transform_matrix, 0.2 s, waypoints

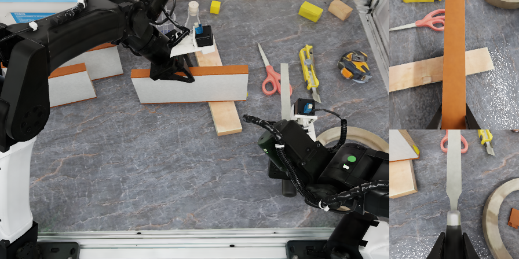R 197 -214 88, 65 -7 -76, -11 -99 0, 20. L 379 -12 111, -1 -63 -78, -100 3 -1, 22. Camera -119 -8 727, 50 -2 -87, -1 -100 2
right matrix: 0.752 -0.109 0.650 0.197 -0.085 -0.994 -0.069 -0.214 0.654 -0.003 -0.756 0.088; gripper: 0.020
left matrix: -0.032 -0.999 -0.007 0.379 -0.776 0.030 -0.630 -0.012 0.629 -0.015 -0.777 0.111; gripper: 0.022

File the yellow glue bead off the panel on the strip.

right matrix: 0.766 0.037 0.641 0.248 0.028 -0.999 0.025 -0.192 0.642 -0.001 -0.767 0.110; gripper: 0.000
left matrix: 0.019 -0.999 -0.051 0.371 -0.822 0.013 -0.569 -0.001 0.569 0.053 -0.821 0.084; gripper: 0.000
